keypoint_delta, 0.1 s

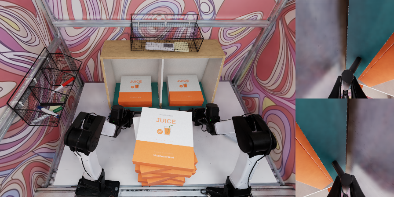R 262 833 567, -41 53 74, 1 82 -58, 13. L -97 831 558, 41 53 74, -1 -81 58, 13. Camera 870, 0 78 63, 100 0 0

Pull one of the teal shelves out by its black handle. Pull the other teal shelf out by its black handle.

R499500513501509494501488509 L500501468499510493499490507
